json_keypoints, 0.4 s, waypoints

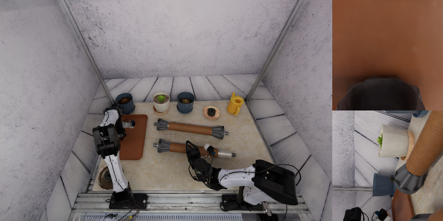R 256 -35 166, 95 29 -13, -8 -16 -98, 44. L 411 434 48, -4 18 -98, -88 -46 -5, 87. Camera -123 50 924, 65 5 -76, 1 -100 -5
{"right": {"points": [142.3, -69.9, 181.4, 258.7, -29.9, 197.8, 253.5, -40.4, 134.6]}, "left": {"points": [415.6, 413.2, 165.6, 364.1, 409.7, 44.9, 458.5, 459.2, 50.3]}}

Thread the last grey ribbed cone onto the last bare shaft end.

{"right": {"points": [142.3, -69.8, 181.5, 258.7, -29.9, 197.8, 253.5, -40.3, 134.9]}, "left": {"points": [414.8, 413.1, 168.7, 374.9, 415.0, 48.3, 448.0, 453.0, 52.9]}}
